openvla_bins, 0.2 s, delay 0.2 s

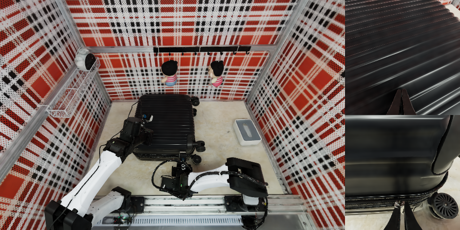R 52 245 802, 6 -49 87, 100 4 -4, 8. L -114 89 763, 36 -13 92, 90 29 -31, 0. Camera 878, -1 -64 -77

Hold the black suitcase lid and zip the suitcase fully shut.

130 128 128 130 124 124 0 125 140 132 116 125 132 2
